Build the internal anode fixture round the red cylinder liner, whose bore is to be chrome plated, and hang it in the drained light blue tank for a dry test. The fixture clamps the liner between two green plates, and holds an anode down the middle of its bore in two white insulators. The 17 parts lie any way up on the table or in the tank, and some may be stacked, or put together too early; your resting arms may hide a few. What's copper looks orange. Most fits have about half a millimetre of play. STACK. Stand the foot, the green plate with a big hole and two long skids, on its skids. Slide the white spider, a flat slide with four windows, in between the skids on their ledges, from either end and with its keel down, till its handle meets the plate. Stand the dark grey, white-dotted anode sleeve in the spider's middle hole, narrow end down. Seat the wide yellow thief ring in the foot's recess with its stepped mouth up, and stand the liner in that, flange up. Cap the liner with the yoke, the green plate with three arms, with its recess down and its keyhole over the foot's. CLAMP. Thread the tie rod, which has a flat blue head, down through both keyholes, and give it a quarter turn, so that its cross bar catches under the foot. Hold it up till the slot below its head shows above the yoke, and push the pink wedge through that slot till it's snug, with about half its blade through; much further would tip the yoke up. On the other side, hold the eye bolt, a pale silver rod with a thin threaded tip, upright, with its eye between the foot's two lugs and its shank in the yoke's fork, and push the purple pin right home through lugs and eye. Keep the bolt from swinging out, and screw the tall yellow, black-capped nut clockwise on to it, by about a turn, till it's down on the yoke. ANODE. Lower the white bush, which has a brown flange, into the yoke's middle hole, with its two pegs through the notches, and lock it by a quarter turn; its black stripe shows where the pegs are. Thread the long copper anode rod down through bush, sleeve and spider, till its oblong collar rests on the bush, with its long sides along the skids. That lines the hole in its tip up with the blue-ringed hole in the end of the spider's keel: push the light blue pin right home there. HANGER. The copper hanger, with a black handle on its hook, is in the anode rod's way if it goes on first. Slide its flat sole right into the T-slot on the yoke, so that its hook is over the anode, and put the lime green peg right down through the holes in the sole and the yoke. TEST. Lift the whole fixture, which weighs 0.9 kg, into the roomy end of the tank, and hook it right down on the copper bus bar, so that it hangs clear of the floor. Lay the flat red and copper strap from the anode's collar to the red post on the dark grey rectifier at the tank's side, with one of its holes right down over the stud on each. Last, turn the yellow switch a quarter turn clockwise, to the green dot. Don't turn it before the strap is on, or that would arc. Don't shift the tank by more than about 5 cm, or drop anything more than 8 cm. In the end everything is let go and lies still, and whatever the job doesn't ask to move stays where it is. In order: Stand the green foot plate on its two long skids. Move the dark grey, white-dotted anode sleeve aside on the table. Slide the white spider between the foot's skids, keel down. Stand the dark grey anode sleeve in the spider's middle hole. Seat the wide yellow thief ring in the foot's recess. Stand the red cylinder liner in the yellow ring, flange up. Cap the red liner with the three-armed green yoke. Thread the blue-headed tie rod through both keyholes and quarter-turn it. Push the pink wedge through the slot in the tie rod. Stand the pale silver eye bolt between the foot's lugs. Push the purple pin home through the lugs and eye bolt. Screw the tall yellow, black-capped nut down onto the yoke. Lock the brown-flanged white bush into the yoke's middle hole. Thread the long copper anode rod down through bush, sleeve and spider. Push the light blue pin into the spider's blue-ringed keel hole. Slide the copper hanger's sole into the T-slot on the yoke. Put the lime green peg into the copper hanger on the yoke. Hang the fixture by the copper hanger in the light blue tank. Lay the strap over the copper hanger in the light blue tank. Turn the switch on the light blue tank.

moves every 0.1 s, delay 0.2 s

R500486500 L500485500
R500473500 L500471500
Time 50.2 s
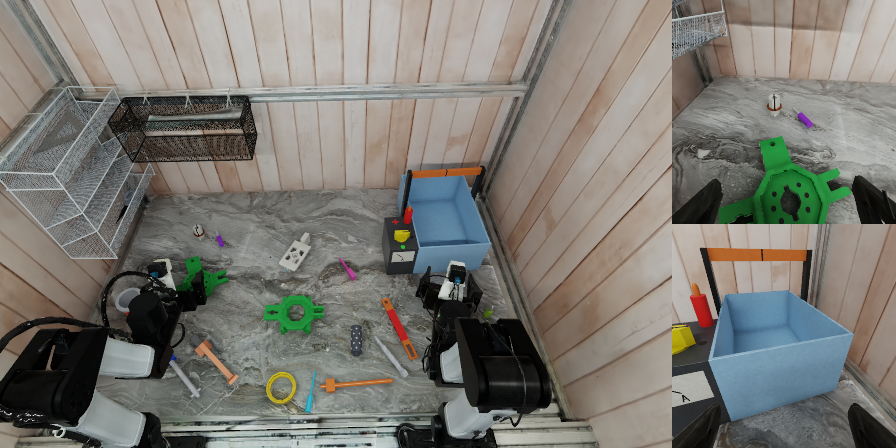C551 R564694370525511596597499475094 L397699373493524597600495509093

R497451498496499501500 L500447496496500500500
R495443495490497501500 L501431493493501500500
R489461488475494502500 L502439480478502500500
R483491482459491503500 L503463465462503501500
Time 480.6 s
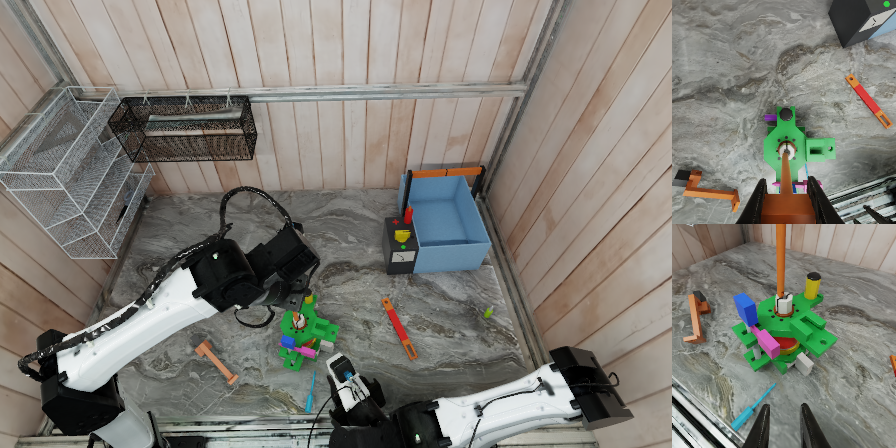C551 R495689308451543576584499555023 L475659340513587548596500473027

L504508503
L504510503
L500500500
hold
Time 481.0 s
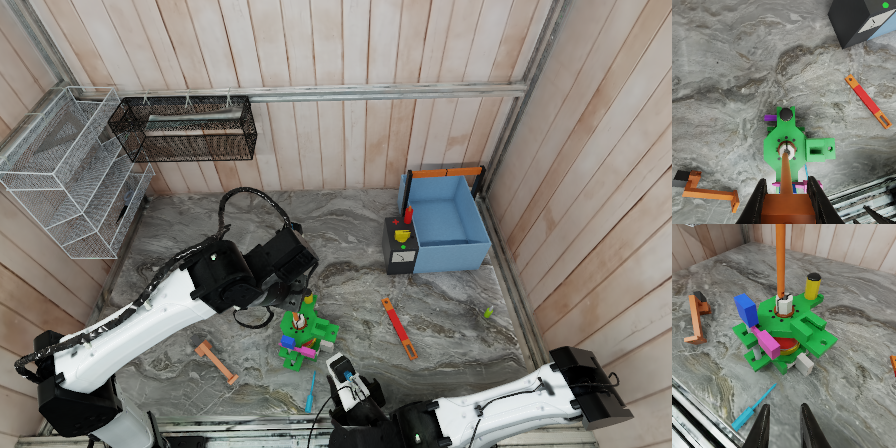C551 R495689308451543576584499555023 L474659340514587548596500473027

hold
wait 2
L502499501
L503499502
L503499502
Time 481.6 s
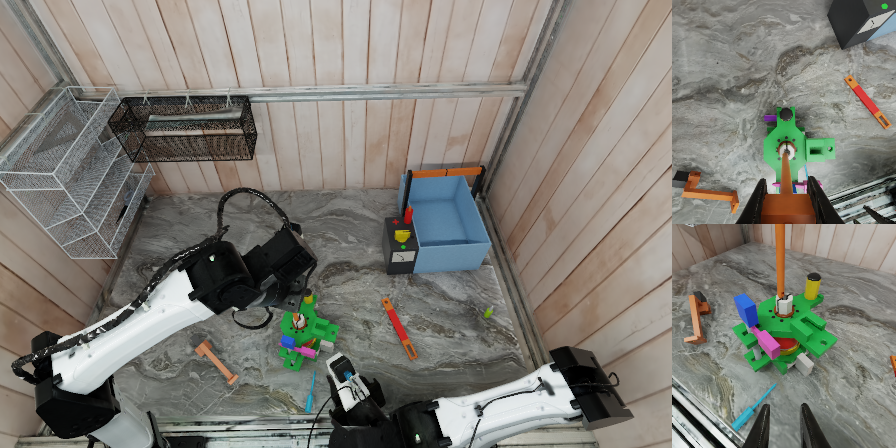C551 R495689308451543576584499555023 L474659340514586548596500473028

L503499502
L503499502
L503498501
L502497501
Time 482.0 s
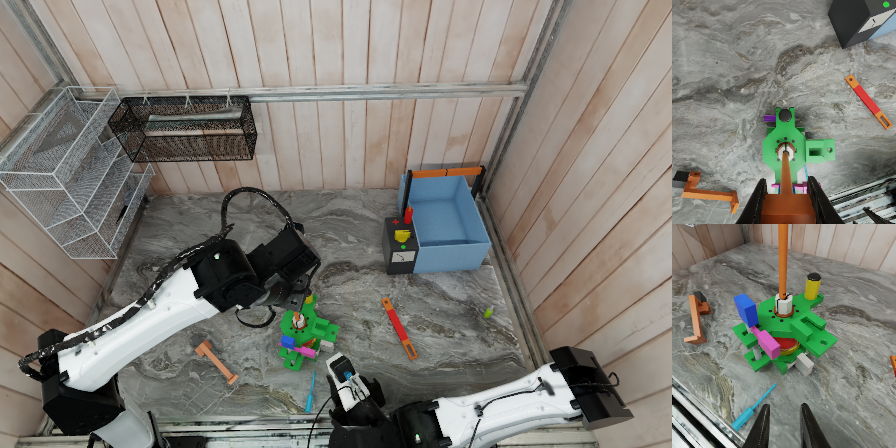C551 R495689308451543576584499555023 L475659341513587548596500473028

L502497501
L502497501
L502498501
L503498501
L502499501
L503500501
L502501501
L502502501
L502504501
L502505501
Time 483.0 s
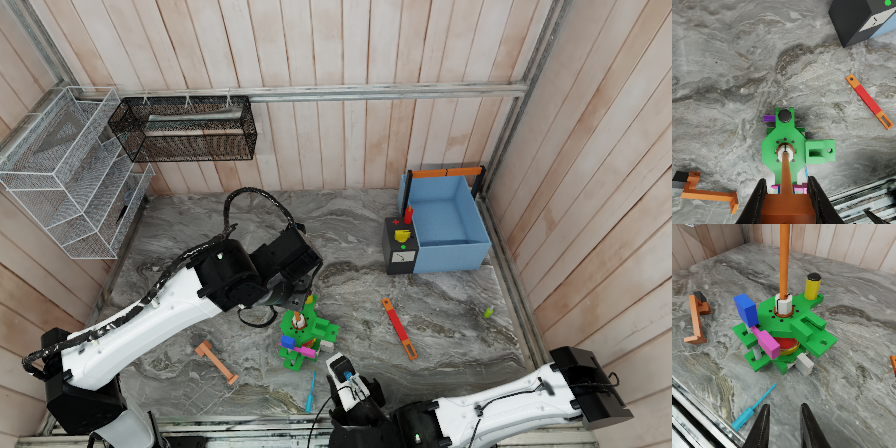C551 R495689308451543576584499555023 L475660341513587547596501473028

L502505501
L502505501
L501505500
L501505500
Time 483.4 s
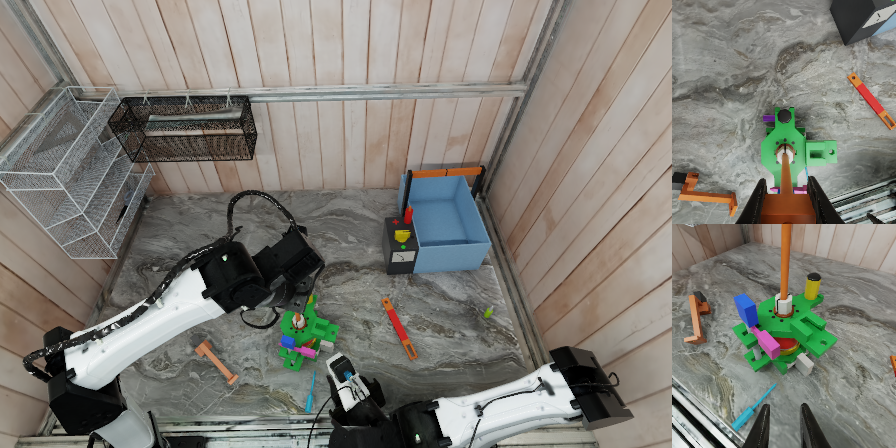C551 R495689308451543576584499555023 L476662341512587547596501473028

hold
L500500500502500497490
L500500499502500497490
L499500499502500497490
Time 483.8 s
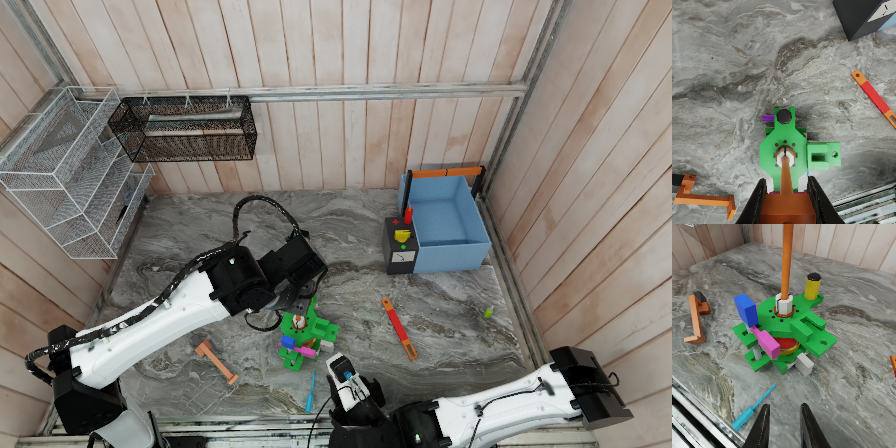C551 R495689308451543576584499555023 L476666342511588547596502473028

L499499500502500496490
L498499500502500496490
L499500500502500497490
L500500499502500497490
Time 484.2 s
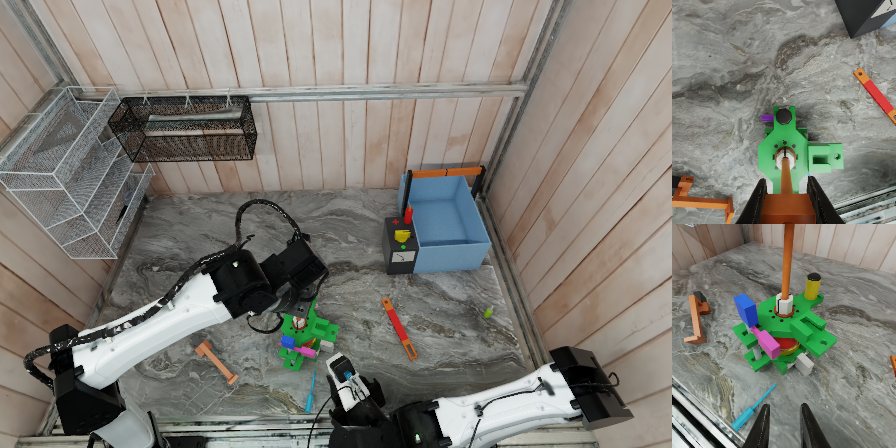C551 R495689308451543576584499555023 L476669342511588546596502473028

L500501499502500497490
L499501500502500497490
L499502500502500497490
L499503500502500497490
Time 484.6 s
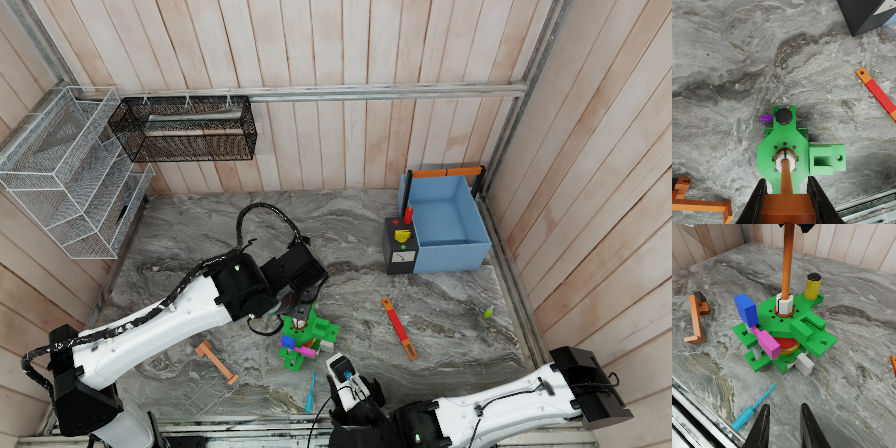C551 R495689308451543576584499555023 L476671342511588547596502473028

L499502500502500497490
L499502500502500497490
L499502500502500497490
L500502500502500497490
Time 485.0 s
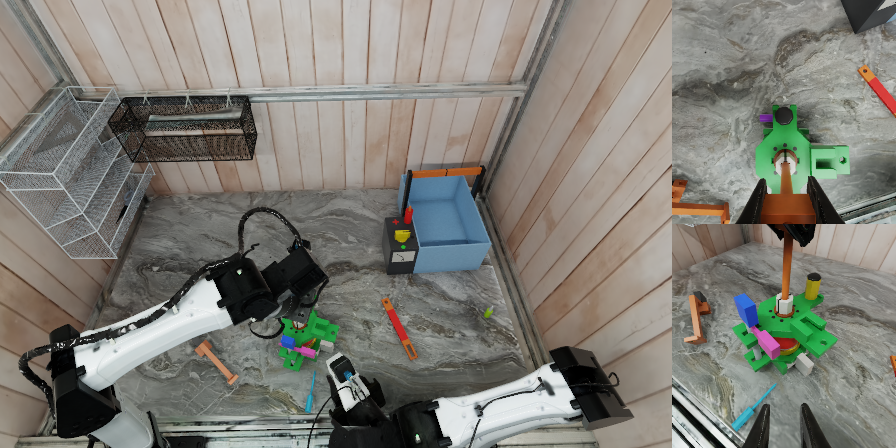C551 R495689308451543576584499555023 L476674341511588547596502473028

L500501500502500497490
L500502500502500497490
L500502501502500497490
L500503501502500497490
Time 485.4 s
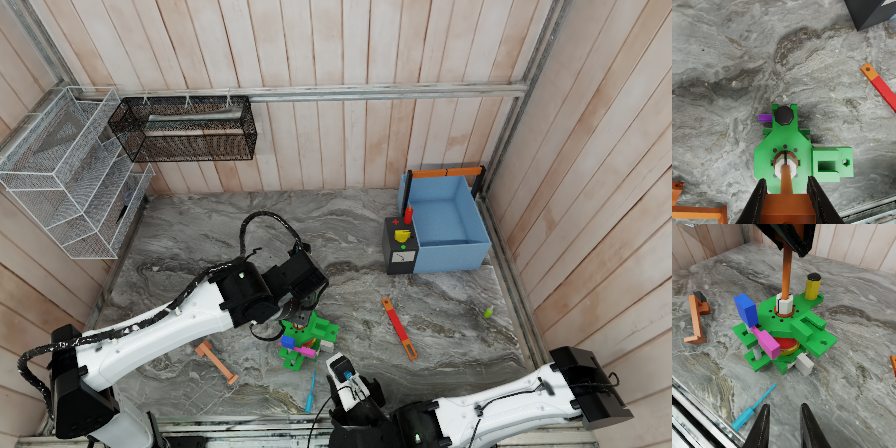C551 R495689308451543576584499555023 L476676341511588547596502473028

L500502501502500497490
L500502500502500497490
L500502500502500497490
L500504501502500497490
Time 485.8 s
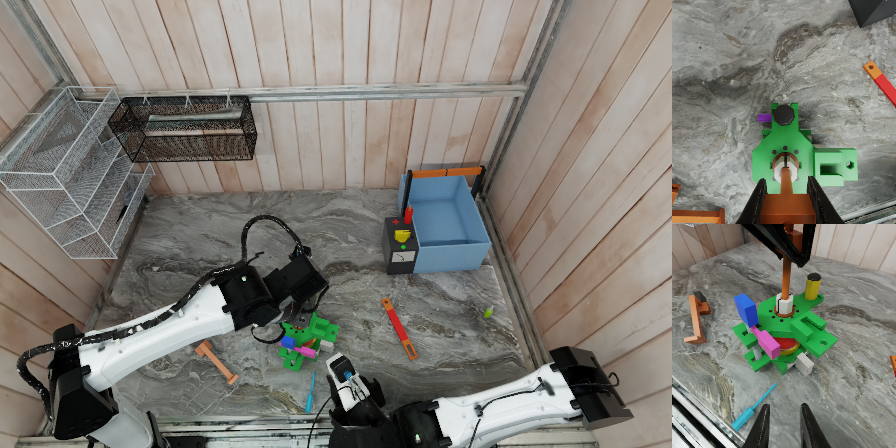C551 R495689308451543576584499555023 L476679341511588547596502473028

L500503501502500497490
L500503501502500497490
L501503501502500497490
L501503501502500497490
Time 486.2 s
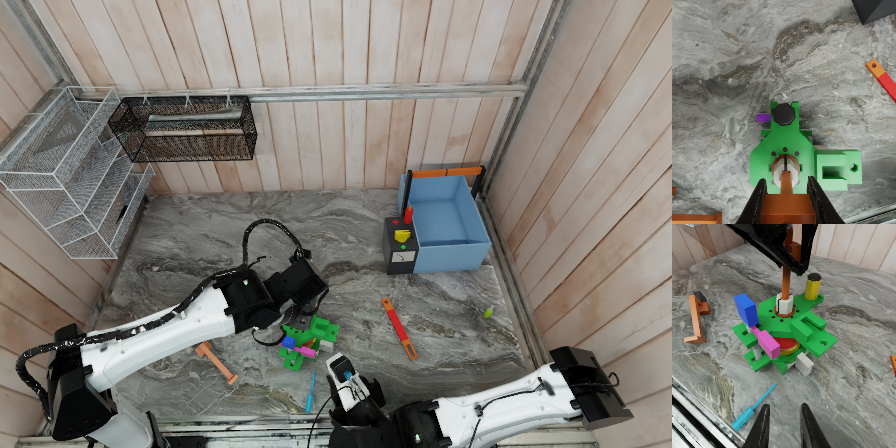C551 R495689308451543576584499555023 L476681341511588547596502473028

L501504501502500497490
L501504501502500497490
L501504501502500497490
L501504501502500497490
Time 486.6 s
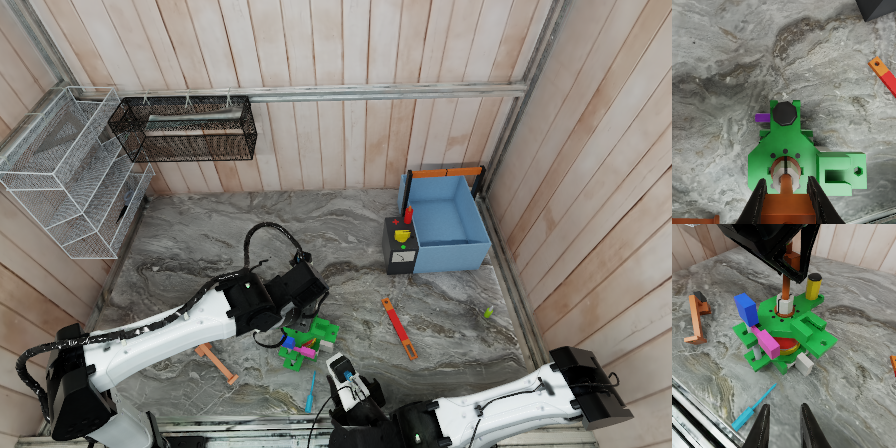C551 R495689308451543576584499555023 L476684341511588547596502473028

L500504501501500497490
L500504501501500497490
L501504500501500497490
L502505500501501497490
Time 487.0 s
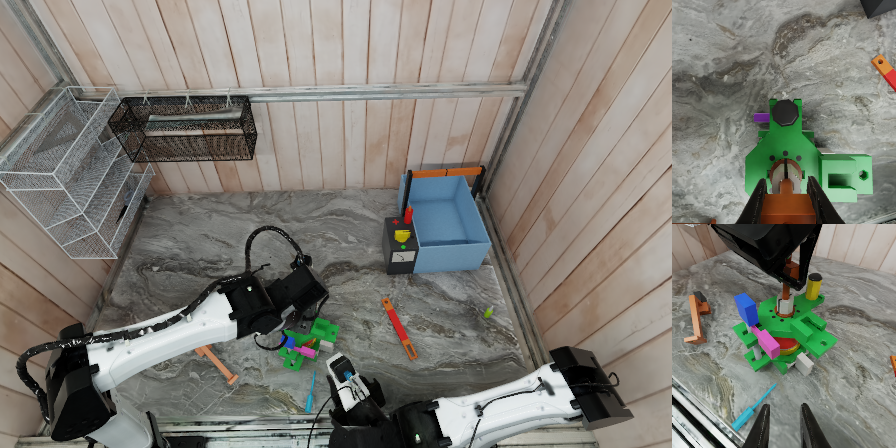C551 R495689308451543576584499555023 L476686341511588547596502473028

L501505500501501497490
L501505500501501497490
L501505499501501497490
L501504499501501497490
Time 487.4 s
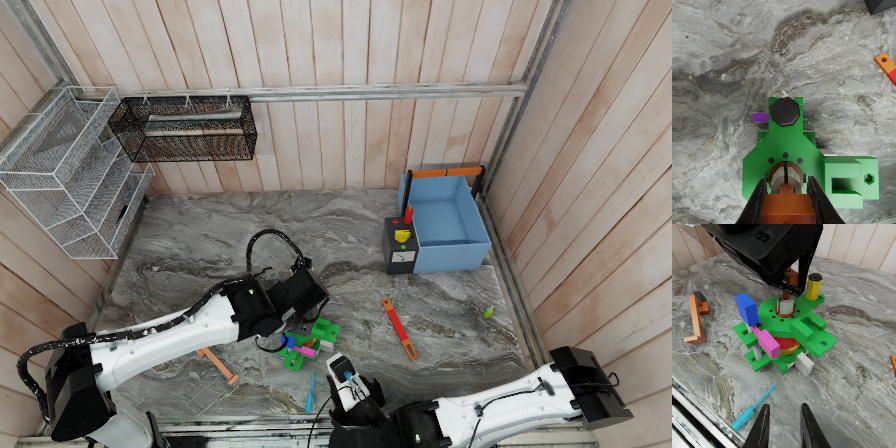C551 R495689308451543576584499555023 L476689341511588547596502473028

L500505499
L500507498
L500508498
L500506498
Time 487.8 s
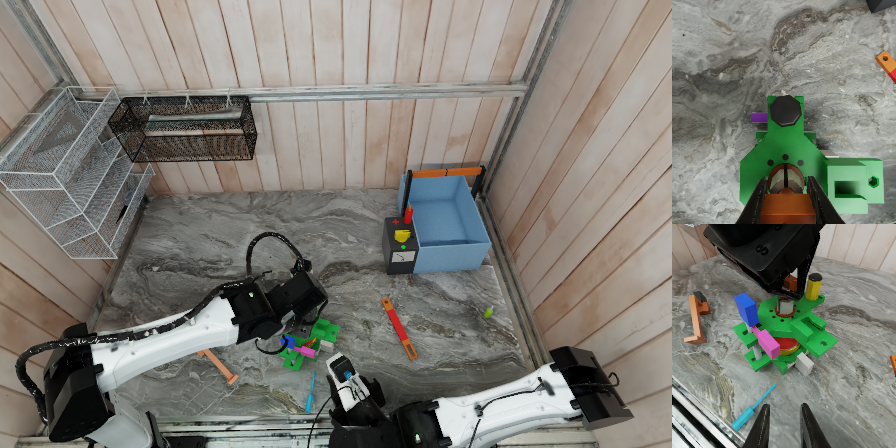C551 R495689308451543576584499555023 L476691341512587547596501473028

L500505499
L500504499
L500503499
L500503498
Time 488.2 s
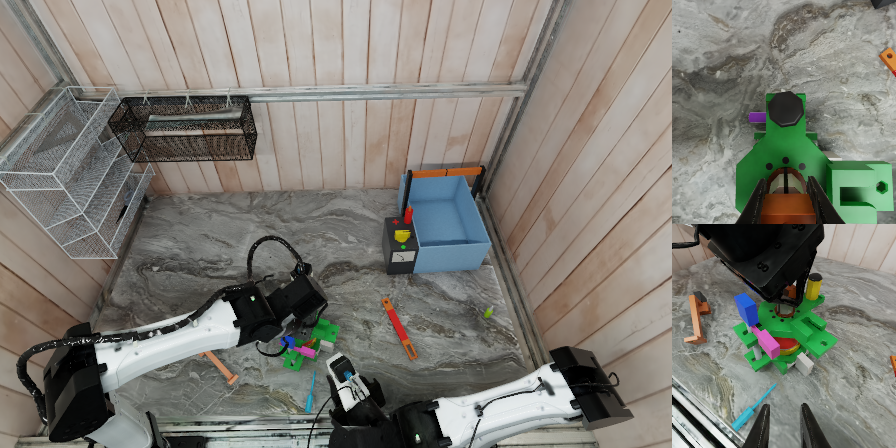C551 R495689308451543576584499555023 L476693341512587548596501473028

L500503498
L500503498
L500503499
L500503499
L500503499
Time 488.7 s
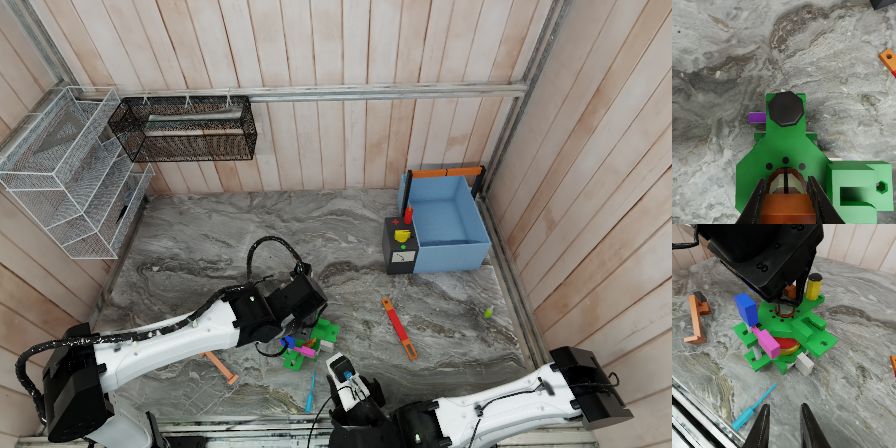C551 R495689308451543576584499555023 L476693341513587548596500473028

L500503499
L500503499
L500503499500500500521
L500503499500500500521
L500503499500500500519
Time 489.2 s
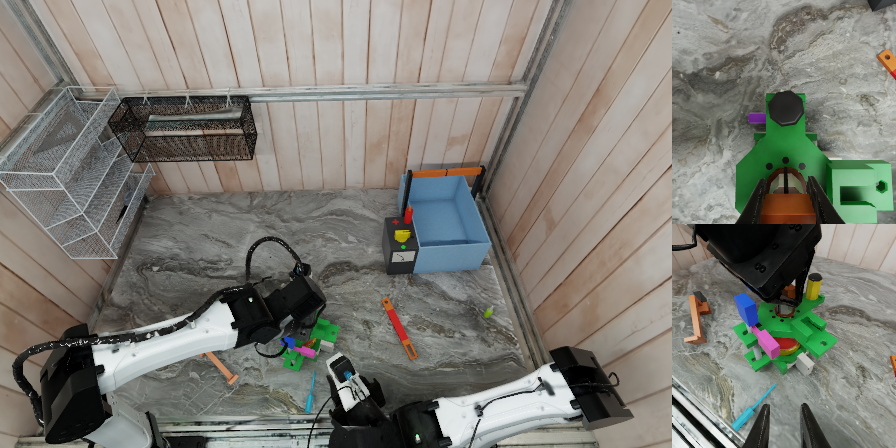C551 R495689308451543576584499555023 L476693341514587548596500473028

hold
L502497501
L502497500
L501498500
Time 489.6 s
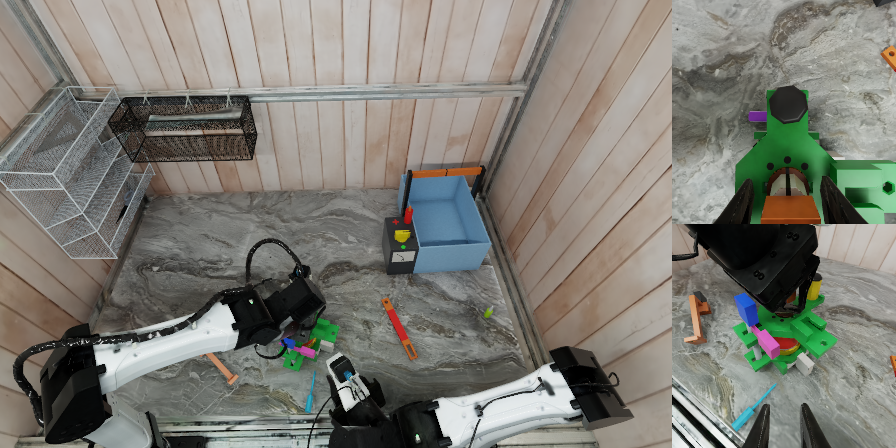C551 R495689308451543576584499555023 L475694341513587548596500473047

L501498501
L501498501
L501498501
R502500506498499499500 L501497501
R504500512496498497500 L501497501
R506500517493498495500 L501497501
R505503516492496494500 L501497501
R503504515491493492500 L499492498
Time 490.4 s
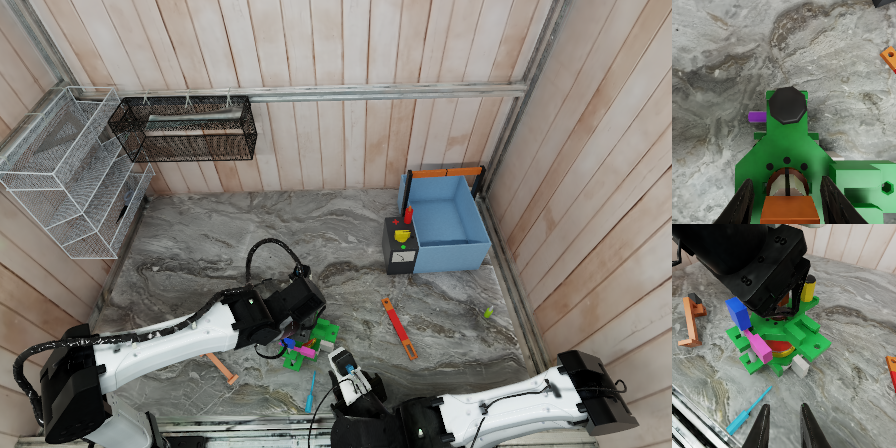C551 R496688311453545576585500553023 L475694341513587548596500473047

R503505515490492491500 L498487494
R503504516489491491500 L496483491
R502503515488490491500 L495481489
R502504516487489491500 L493478489
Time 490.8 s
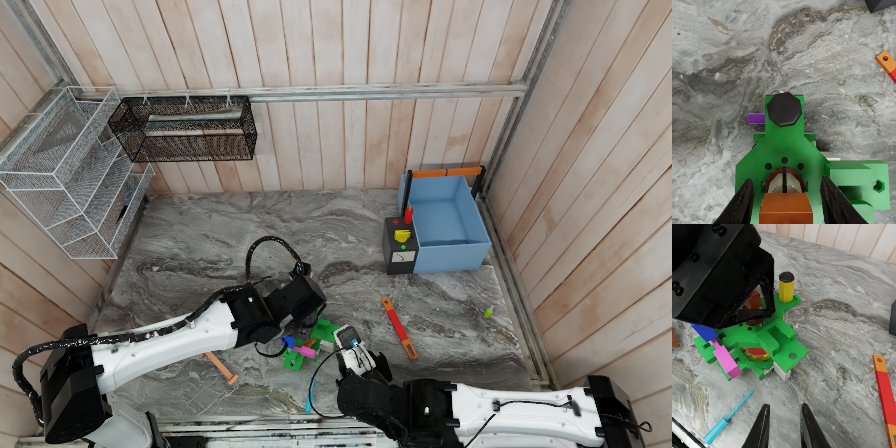C551 R500688320457553573586499551023 L476692341514586548596500473047

R501504516487488491500 L492476490
R497506507490488494500 L493480493
R493507497493489497500 L493487496
R491506491495490499500 L493493498
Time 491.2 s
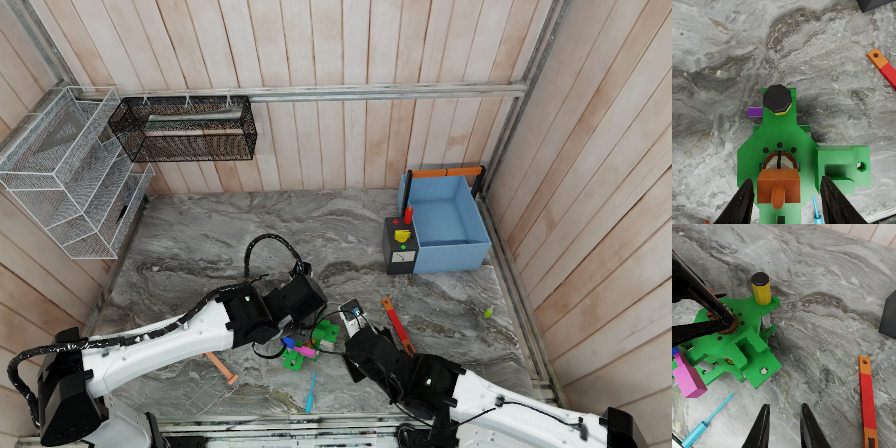C551 R504687329462564567585497552023 L476687338514587547596500472047

R493502493497493500500 L493494498
R494501495498495501500 L494494499
R495500496499497501500 L495494499
R496499498 L495494500
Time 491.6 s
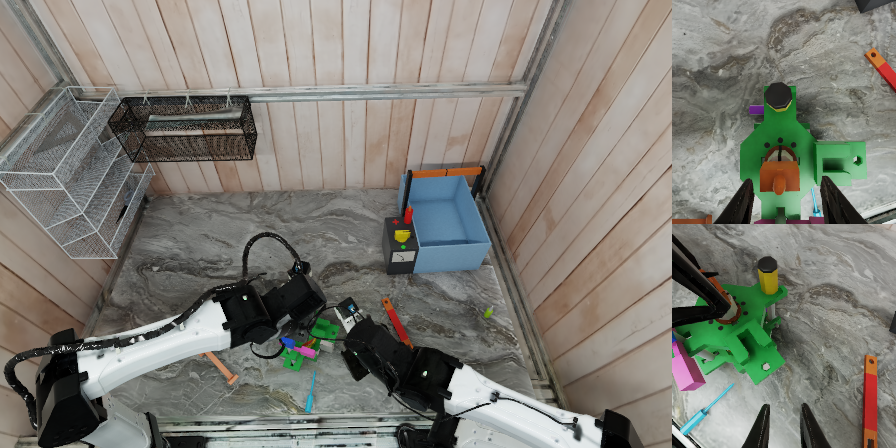C551 R503689328459568561582497558023 L476686338514587547596500472047

R497499499 L496495500
R498499500 L498498500
R498499500
R499498501
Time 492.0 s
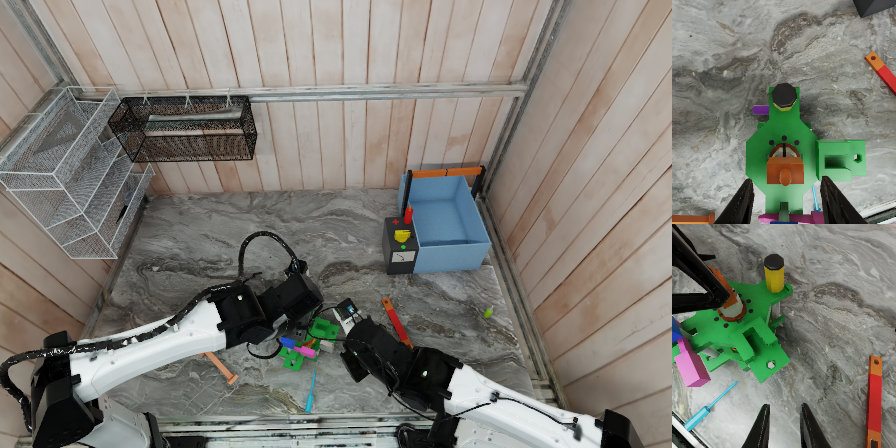C551 R502689327458569560581498559023 L475684338514587548596500473047

R499498501 L500502500
R499498501 L500502500
L500502499
L500502499
hold
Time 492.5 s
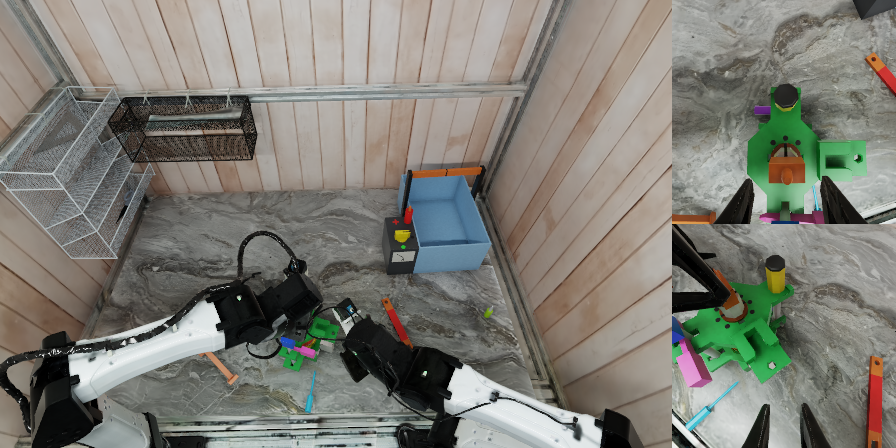C551 R502689327458568560580498559023 L475684338514586549596500473047

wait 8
R505501511496499497500 L500496499499500501490
R510501522492498494500 L499491498499500501490
R513500532488496491500 L501484499499500500494
R513502531485493489500 L504477500
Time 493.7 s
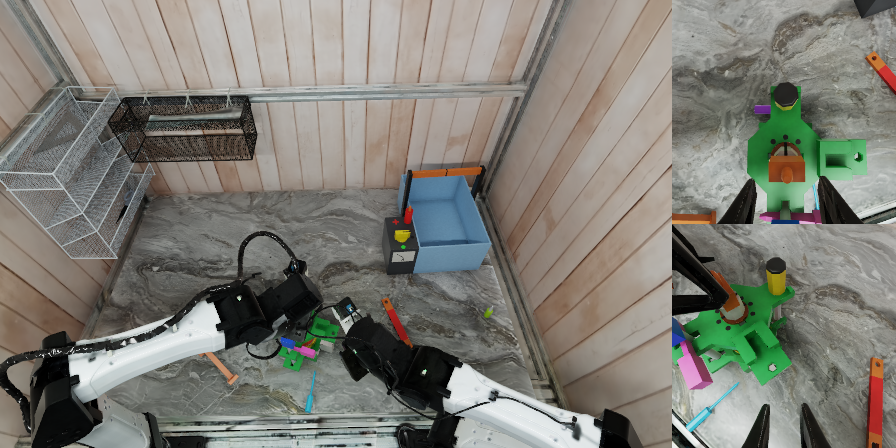C551 R502688329458569559581498559023 L474684337513587548596501473041

R513507527482489487500 L505469501
R514507524480488488500 L504466500
R514508519481489489500 L505466491501498502500
R513510513482490490500 L506469481502495505500
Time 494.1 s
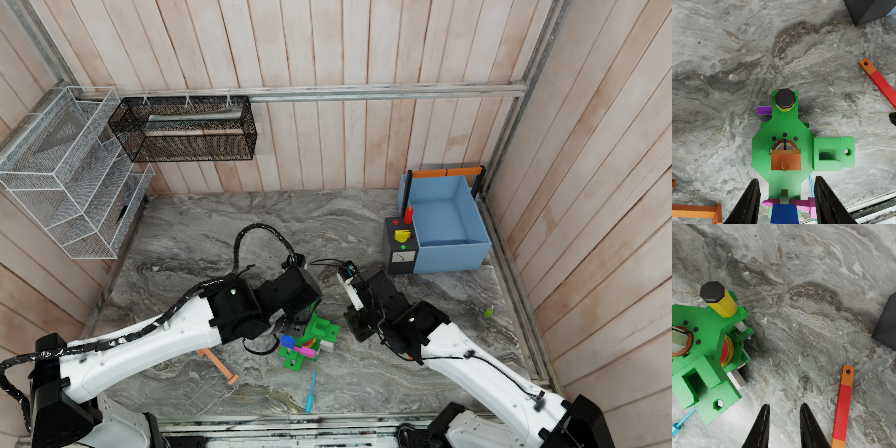C551 R507687345468579552582496557023 L475676337514586549596499473038

R509510499486491493500 L508494466506491507500
R507510490489493495500 L507517459510488508500
R505509484491495497500 L502535458514486507500
R505508486493497498500 L500540464517485505500
